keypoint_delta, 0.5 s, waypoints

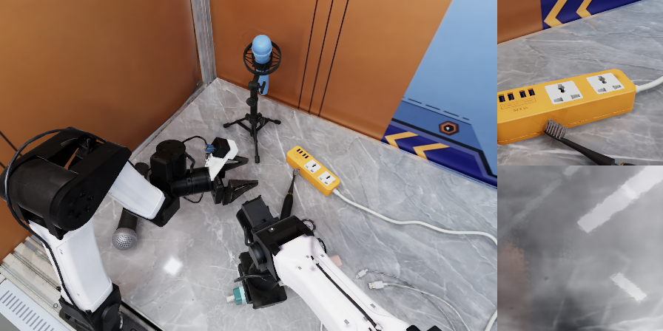R 5 681 180, -25 97 -7, 28 1 -96, 26. L -3 600 423, 94 17 31, 31 -2 -95, 66. Camera 709, 0 80 59, 100 0 0

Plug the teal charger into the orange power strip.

R500466500506499473493499523 L500500500501499496499500504
